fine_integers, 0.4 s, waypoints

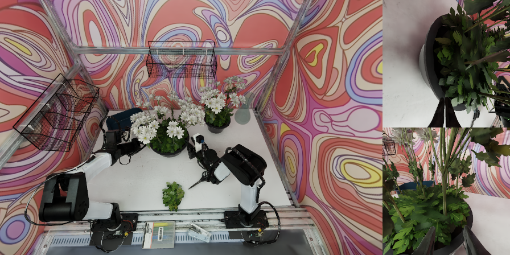R 361 -43 137, 83 55 2, 55 -83 -10, 32. L 352 202 120, 58 -60 -55, -3 -69 72, 4. Camera -145 -34 857, 64 -2 -77, -2 -100 1
36119,-4321,13676,-18558,-4581,-18395,3212,35240,20157,11963,22366,2744,7284,428

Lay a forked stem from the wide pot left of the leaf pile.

36162,-3878,14241,-18256,-4645,-18590,3104,35380,19633,12524,22218,2619,7174,308
